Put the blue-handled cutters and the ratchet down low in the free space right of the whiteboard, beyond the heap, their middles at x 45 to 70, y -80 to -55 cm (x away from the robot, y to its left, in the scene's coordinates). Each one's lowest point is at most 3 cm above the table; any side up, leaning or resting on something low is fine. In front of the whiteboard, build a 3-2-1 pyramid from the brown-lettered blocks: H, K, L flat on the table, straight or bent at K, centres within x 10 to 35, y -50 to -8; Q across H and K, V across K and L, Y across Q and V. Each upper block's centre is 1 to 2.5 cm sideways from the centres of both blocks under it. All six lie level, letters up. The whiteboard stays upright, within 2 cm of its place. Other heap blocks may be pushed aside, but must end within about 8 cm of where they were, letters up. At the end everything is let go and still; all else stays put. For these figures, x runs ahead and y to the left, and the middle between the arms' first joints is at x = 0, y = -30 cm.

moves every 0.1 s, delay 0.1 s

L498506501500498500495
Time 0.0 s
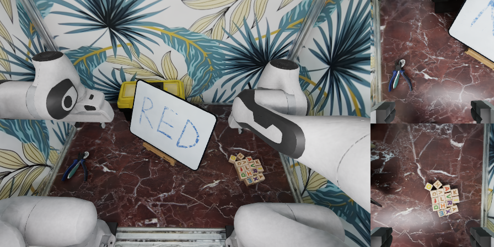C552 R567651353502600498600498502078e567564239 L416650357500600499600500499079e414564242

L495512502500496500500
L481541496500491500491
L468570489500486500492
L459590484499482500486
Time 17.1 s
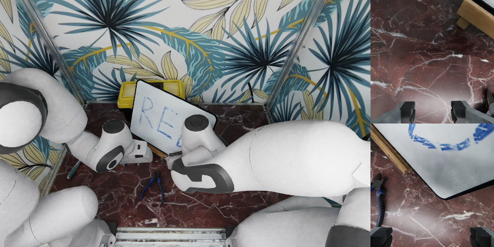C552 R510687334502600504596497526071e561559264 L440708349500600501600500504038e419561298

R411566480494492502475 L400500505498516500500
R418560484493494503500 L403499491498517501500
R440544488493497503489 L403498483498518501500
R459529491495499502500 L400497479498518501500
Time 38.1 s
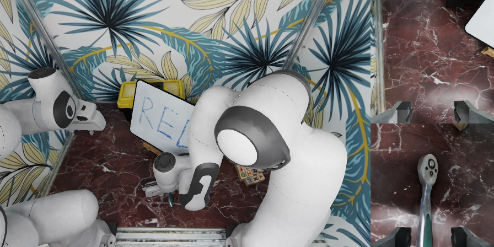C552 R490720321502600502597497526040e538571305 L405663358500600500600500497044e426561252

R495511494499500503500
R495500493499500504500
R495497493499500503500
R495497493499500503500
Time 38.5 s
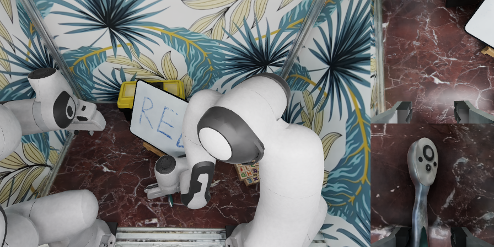C552 R490726321503600501596497526039e532575310 L405663358500600500600500497044e426561252

R495497493499500503500
R495497493499500503500
R495497493499500503500
R495497493499500503500
R495497493499500503500
R495497493499500503500
R495497493499500503500
R495497493499500503500
R495497493499500503500
R495497493499500503500
R495497493499500503461
R495497493499500503461
R495497493499500503476
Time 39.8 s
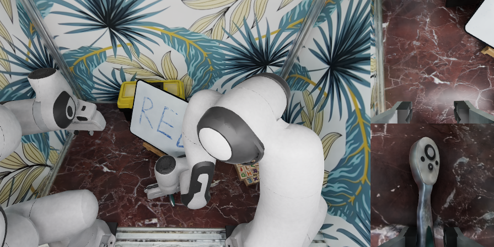C552 R490726321503600501596497526020e532575310 L405663358500600500600500497044e426561252

R496497494499500503485
R498497496499500502485
R501497499500500501485
R505487501
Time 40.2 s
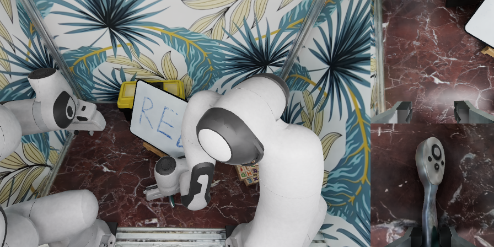C552 R489726319501600500596499527015e532575309 L405663358500600500600500497044e426561252

R509476503
R510452502
R512430502
R515437505502499498490
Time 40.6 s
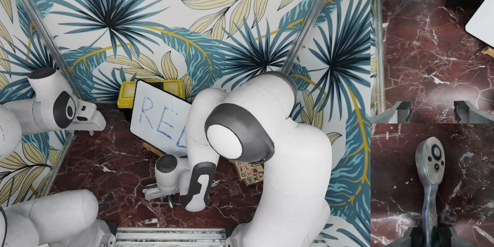C552 R488721318498600497597503524015e537572308 L405663358500600500600500497044e426561252

R520451507504498497490e539465441
R525455502505504495490
R525454496504511495490
R535435502505521495490e533482359
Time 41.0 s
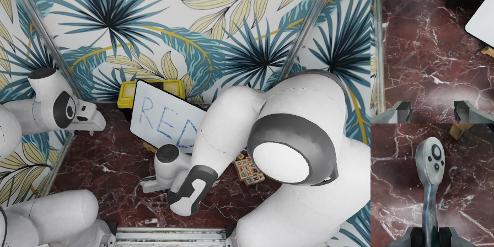C552 R488706319496600498598504520015e548563293 L405663358500600500600500497044e426561252

R546415511506529495490e549494332
R558403516508536495490e560511321
R564396517510540497490e564530323
R574406518508537500490e559543345
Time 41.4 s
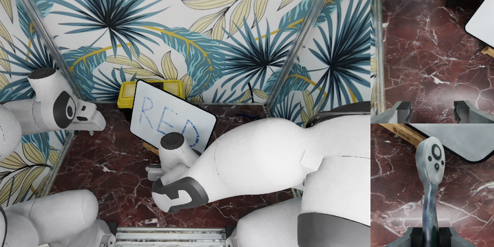C552 R498691321503600497600497491015e555560264 L405663358500600500600500497044e426561252

R580418519507533502490
R587440514501524504490
R591460509495517506490
R595480507491510506490
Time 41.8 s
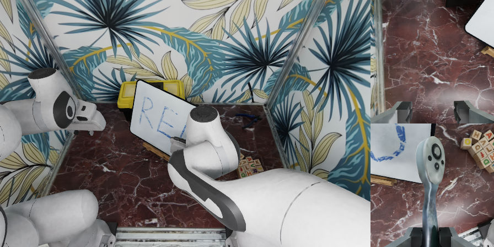C552 R523667329500600499590499457015e567569231 L405663358500600500600500497044e426561252

R596491508489506507490
R591507523488505507490
R585518538487504507490
R577529552490505505490
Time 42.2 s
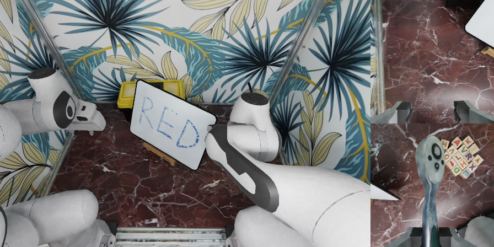C552 R547665333494600492586501449015e565571227 L405663358500600500600500497044e426561252

R571536563493505502490
R565543571496506500490
R561547575498506499490
R556551578499505499490
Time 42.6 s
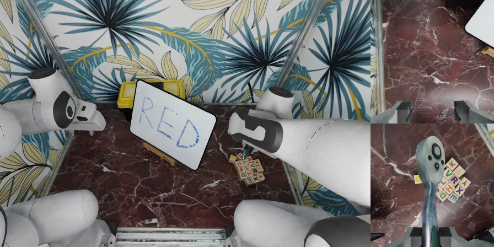C552 R569674348493599492581501441015e562561252 L405663358500600500600500497044e426561252

R553554579500505498490
R549556579500505498490
R547557578501506498490
R547558582501507498490
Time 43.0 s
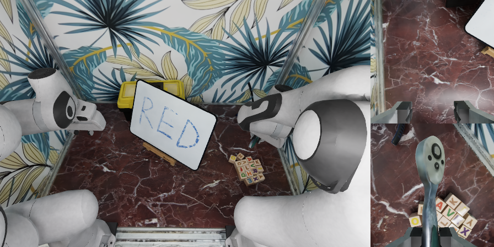C552 R585687369496600496577500436015e569559285 L405663358500600500600501497044e426561252

R549558586502507497490
R544554578502507497490
R538550567502506497490
R528552549501504498490
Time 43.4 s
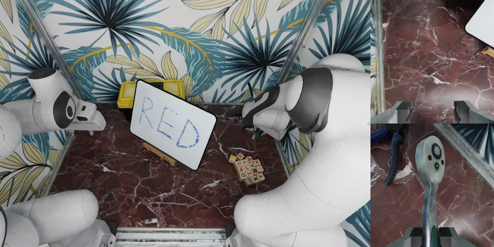C552 R598702389499600499571501430015e578568311 L405663358499600500600501497044e426561252

R521553535
R512548523
R506541515
R505528508
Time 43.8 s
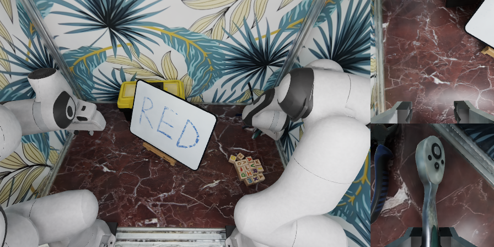C552 R603717398500600500569500428015e583579325 L405663358499600500600501497044e426561252

R506517503
R506507503
R505501504
R505498505
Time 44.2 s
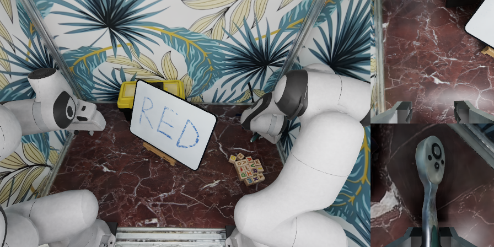C552 R604723398500600499569500428015e584583329 L405663358499600500600501497044e426561252

R504498505
R504498504
R504498504
R504499503
R503499502
hold
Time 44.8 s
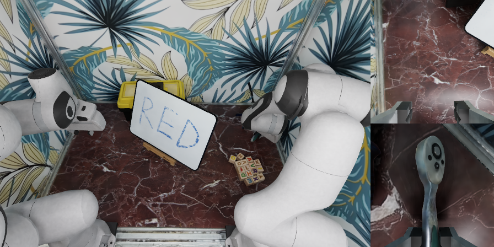C552 R605722399500600500569500428015e585583329 L405663358499600500600501497044e426561252

hold
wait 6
R499504500
R499508500
R499508500500501500529
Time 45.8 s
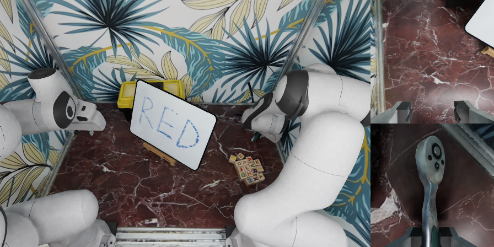C552 R605723399500600500569500428015e585583329 L405663358499600500600501497044e426561252

R499506501500501500529
R499503501500501500527
R499501501501500500505
hold
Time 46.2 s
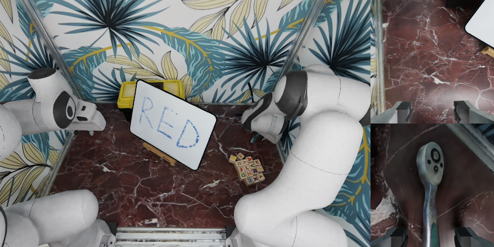C552 R605724399500600499569500428044e585584330 L405663358499600500600501497044e426561252

R499501500
R499501500
R499501500
hold
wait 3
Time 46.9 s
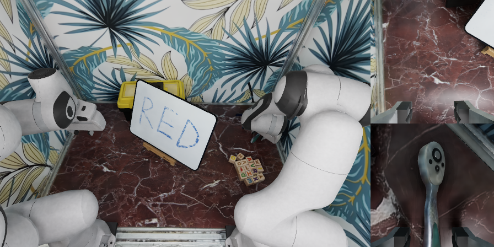C552 R605724399500600500569500428041e585584330 L405663358499600500600501497044e426561252

hold
R499489496
R499477492
R496457489
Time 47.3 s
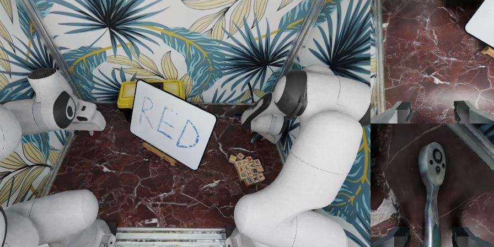C552 R605724399500600500570500428041e585584330 L405663358499600500600501497044e426561252

R494438485
R494446485498499501500
R496460486498497501500
R488462473498486501500
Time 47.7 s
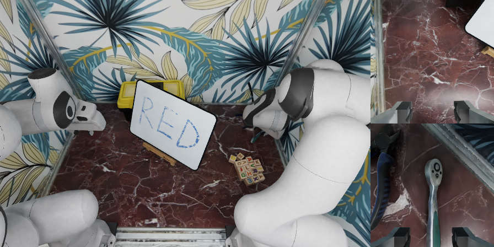C552 R605713399501600502570501428041e583578323 L405663358499600500600501497044e426561252

R481460460497475501500
R468456442497463500500
R459452430498455500500
R453451422498450499505
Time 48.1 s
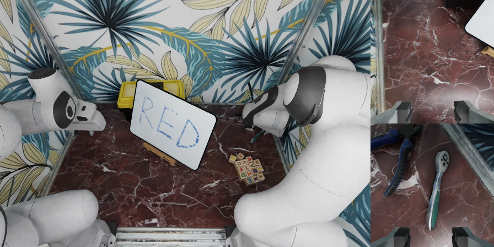C552 R598705392500600502584501446041e580570314 L405663358499600500600501497044e426561252

R451452419498448499505
R454457422498452499500
R458462427499456499500
R469475449499467500500
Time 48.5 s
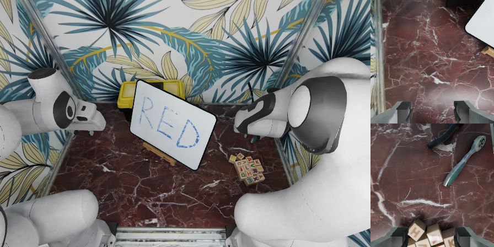C552 R584694375500600501600500493045e572561295 L405663358499600500600501497044e426561252

R477486470499475500500
R488493484499485501500
R494497490498491501500
R498498492498495501500
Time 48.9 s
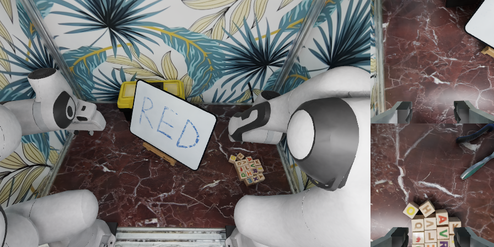C552 R577690367501600502599498517045e566558284 L405663358499600500600501497044e426561252

R499498492498497501500
R499498492498498501500
R499498492498498501500
R499498492
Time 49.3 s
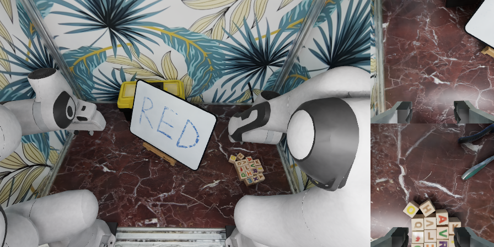C552 R577690367501600501598499519045e566558284 L405663358499600500600501497044e426561252

R499497494
R499497496
R499497498
hold
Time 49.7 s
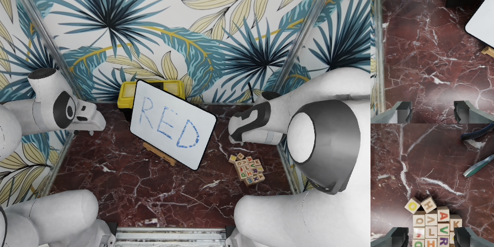C552 R576689365500600500598500520045e566558283 L405663358499600500600501497044e426561252

hold
hold
hold
hold
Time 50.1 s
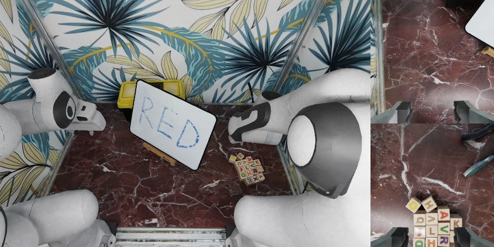C552 R576689365500600500598500520045e566558282 L405663358499600500600501497044e426561252

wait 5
R500508504
R500515507
R497549520
R495581533
R494590536
R494589535499502502500
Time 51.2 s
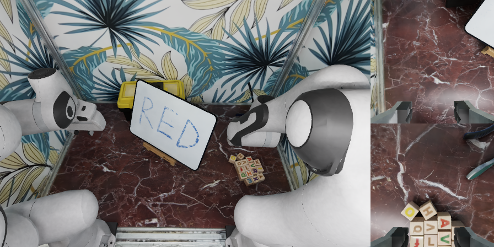C552 R576698368502600501598498521045e569560292 L405663358499600500600501497044e426561252

R495577528499502502500
R496564522
R498537505
R500514489
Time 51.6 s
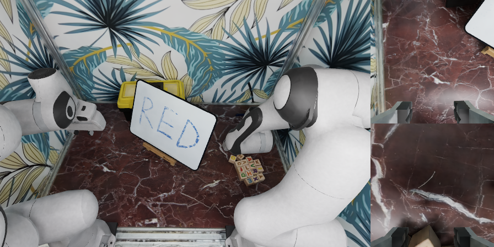C552 R575719372500600498598500520045e575570316 L405663358499600500600501497044e426561252

R502499479
R503492473
R503492470
R503493469
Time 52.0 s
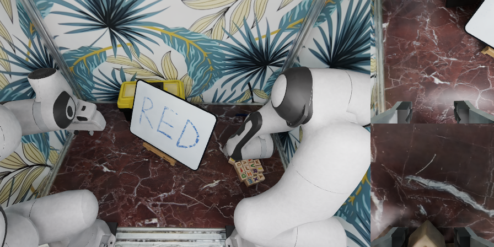C552 R576722367500600497598500520045e575572318 L405663358499600500600501497044e426561252

R503494470
R503495471
R502494470
R501492468
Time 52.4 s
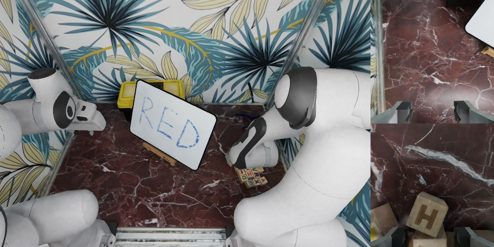C552 R578721357500600498598500519045e576570315 L405663358499600500600501497044e426561252

R502500472
R503508478
R502509487
R499508494
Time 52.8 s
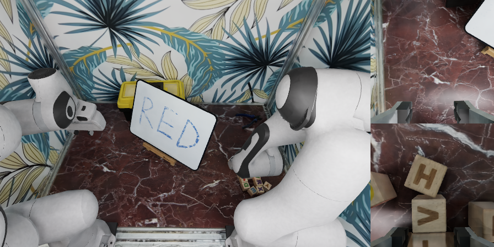C552 R580721350501600498598499518045e575569314 L405663358499600500600501497044e426561252

R498507499
R497505501
R497504501
R497504501
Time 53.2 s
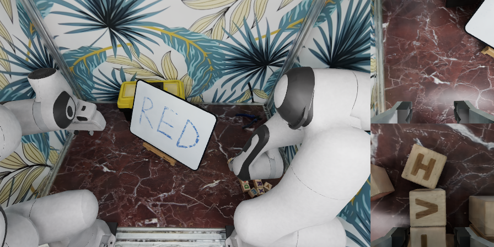C552 R580722349501600499598499518045e575570315 L405663358499600500600501497044e426561252

R498504501
R498503501
R499502501
hold
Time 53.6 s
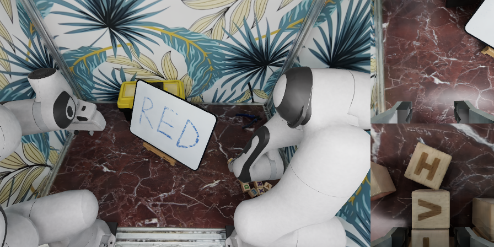C552 R580723349500600500598500520045e575571316 L405663358499600500600501497044e426561252

hold
hold
R500499502
R500499502
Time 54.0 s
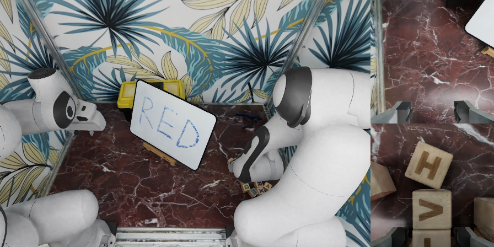C552 R580723349500600500598500520045e575571316 L405663358499600500600501497044e426561252

hold
hold
hold
hold
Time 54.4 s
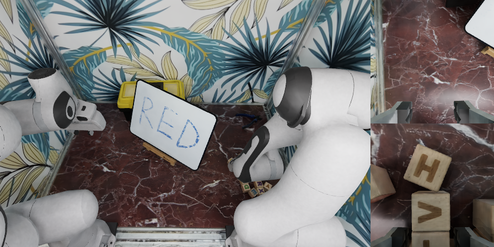C552 R580723349500600500598500519045e575571316 L405663358499600500600501497044e426561252

hold
R500500500499500500460
R500500500499500500460
R500500499499500500469
R500500499499500500471
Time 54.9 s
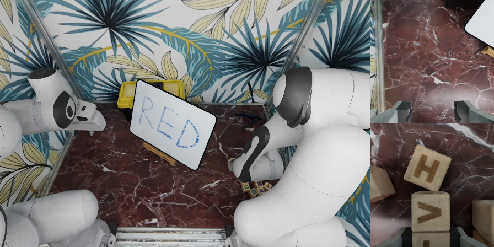C552 R580723349500600500598500519029e576571316 L405663358499600500600501497044e426561252

R500500499499500500471
R500500499500500500471
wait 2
R499501500
hold
R500491498
R502480497
R499457494
R496436492
R496444494500499499490
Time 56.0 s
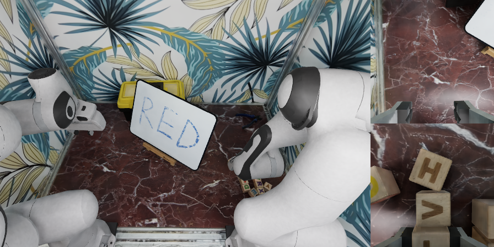C552 R579720350499600498598501519029e576568311 L405663358499600500600501497044e426561252

R499459494499496497490e479475440
R484471479494491495490
R468480465490488493490
R450485450485484492490
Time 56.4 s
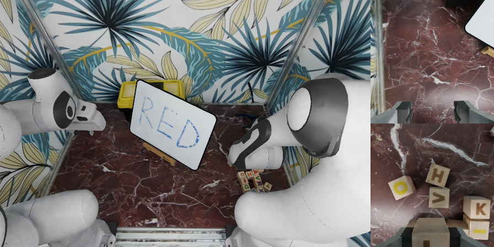C552 R574708348502600492597500524029e569560293 L405663358499600500600501497044e426561252

R438486443484483490490
R433486442483482489490
R434486444483481488490
R432491445482481488490
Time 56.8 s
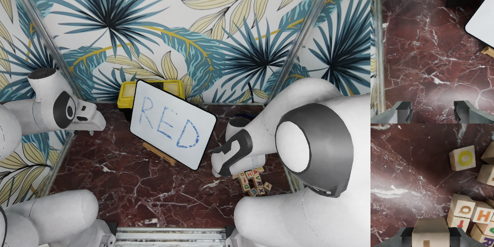C552 R556706334514596476591497541029e561559285 L405663358499600500600501497044e426561252

R429496446481481489490
R428499453480480490490
R427502458478479491490
R422507459490474506490
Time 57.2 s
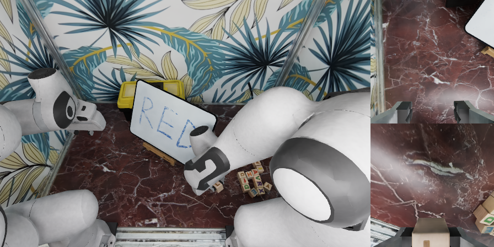C552 R537703318534587465579494561029e555559281 L405663358499600500600501497044e426561252

R416511460502470520490
R413520471512467532490
R413526484519463537490
R435526496518467534490
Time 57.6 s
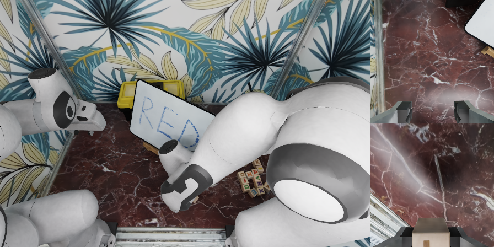C552 R510706310529593479557501582029e550560286 L405663358500600500600501497044e426561252

R453526501514471531490e483518554
R465534501506481523490e473526563
R472541500500488516490e462533561
R481546498497494510490e453537553
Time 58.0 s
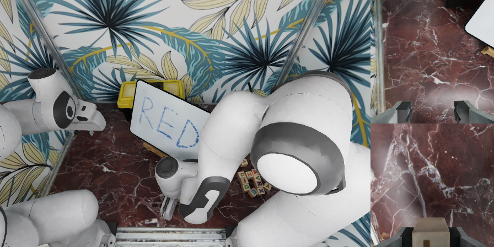C552 R496712312504600503530496595029e545565296 L405663358500600500600501497044e426561252

R488550497496498505490
R496534496496500502490
R502517496497500501490
R501505497
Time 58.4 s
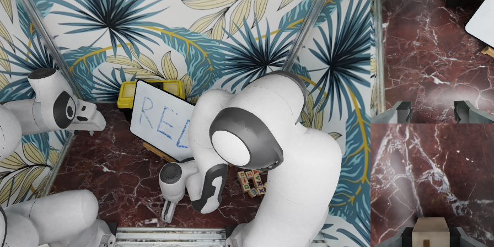C552 R495722312502600502528498596029e537571305 L405663358500600500600501497044e426561252

R499498498499500503490
R498497498499500503490
R498497497499500503490
R497497497499499503490
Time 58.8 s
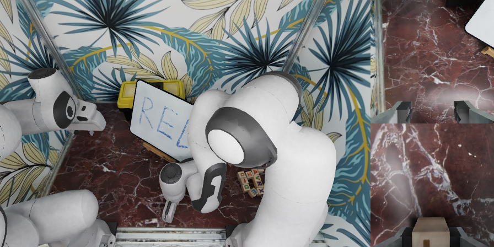C552 R495723312503600501528498596029e535572307 L405663358500600500600501497044e426561252

R497497497499499503490
R499498497
R500499497
R501499498
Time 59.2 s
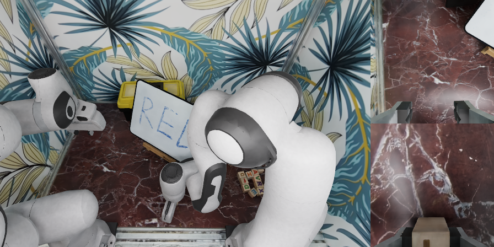C552 R494723312500600501528499596029e535572306 L405663358500600500600501497044e426561252

R502499498
R502499498
hold
hold
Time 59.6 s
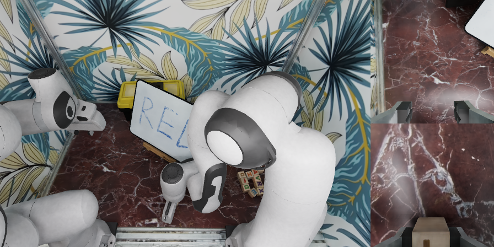C552 R494723311500600500528500596029e535572306 L405663358500600500600501497044e426561252

hold
hold
hold
hold
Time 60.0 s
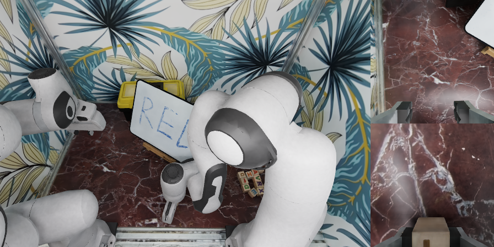C552 R495722311500600500528500596029e535572306 L405663358500600500600501497044e426561252

hold
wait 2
R500501501500500500518
R500501501500500500518
R500501501500500500518
